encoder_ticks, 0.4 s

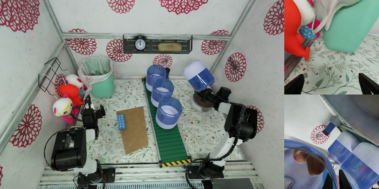R joints -22 111 63 19 -55 113, 492 -355 157, 78 57 -27, -58 48 -66, 9. L joints 7 88 23 44 -6 -5, 388 368 118, 92 20 -34, 23 -97 5, 91. Camera -113 80 888, 62 -4 -78, -4 -100 2
1797,3317,2768,2259,1425,3337,9,2126,3048,2308,2553,1982,1996,91

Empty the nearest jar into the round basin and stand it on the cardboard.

1793,3301,2757,2284,1376,3320,0,2126,3048,2308,2553,1982,1996,91
